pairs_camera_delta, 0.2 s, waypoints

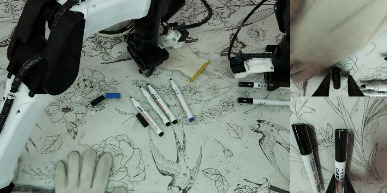R 309 -29 809, 1 52 86, 7 -86 51, 12. L 1 -72 840, -2 52 85, 54 72 -43, 28. Camera 703, 0 -51 -86

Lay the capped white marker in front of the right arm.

R: position x=+0 y=+5 z=+9 grip=+23 | L: position x=+1 y=+5 z=+12 rotation rx=+0.4 ry=+0.6 rz=-0.6 grip=+1
